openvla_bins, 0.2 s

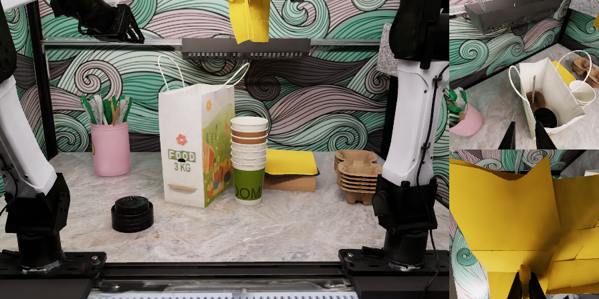R 72 -351 852, -90 11 42, 20 96 18, 9. L -195 -245 872, 52 21 83, 82 15 -55, 22. Camera 403, 0 -96 -28

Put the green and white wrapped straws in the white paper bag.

114 128 133 128 128 129 0 112 127 116 133 140 128 60
